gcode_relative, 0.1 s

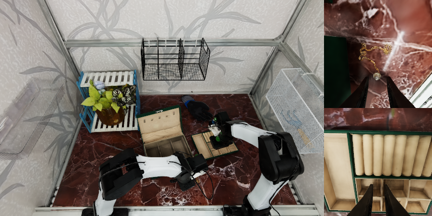R 331 -237 22, 16 5 -99, 28 -96 0, 24. L 144 -52 17, 6 -16 -98, -93 -37 0, 38. Camera -123 56 885, 64 0 -77, -1 -100 -1

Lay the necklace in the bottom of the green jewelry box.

T1 G91 G1 X0.0 Y0.0 Z0.0 A0.0 B0.0 C0.0 S25.5
T2 G91 G1 X0.2 Y0.3 Z-1.8 A0.0 B0.0 C0.0 S39.1
